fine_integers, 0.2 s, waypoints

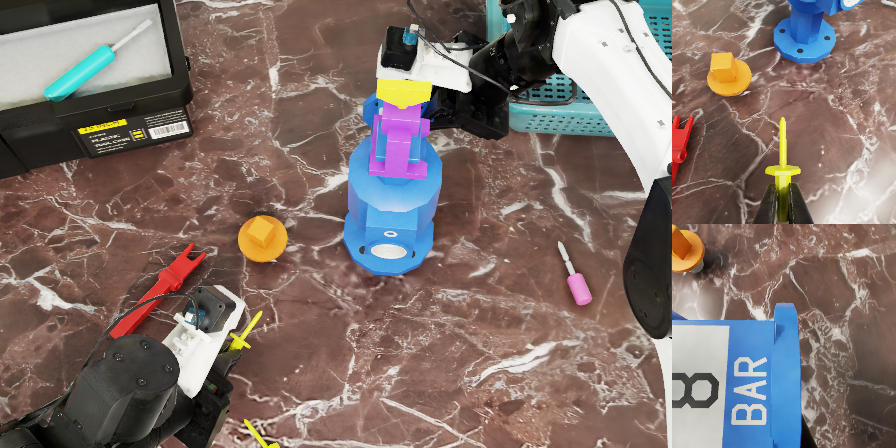R 468 -93 97, 4 56 -83, 100 -9 -2, 9. L 213 115 82, 60 -46 -66, -60 -80 2, 9. Camera 7 -2 857, 41 1 -91, 0 -100 -1
46807,-9320,9743,-19793,-17881,-5835,890,21343,11501,8197,25012,-8251,11275,890

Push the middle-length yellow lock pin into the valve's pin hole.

46960,-9684,9709,-19895,-17826,-5770,0,21155,5673,11033,27711,-4634,10790,0
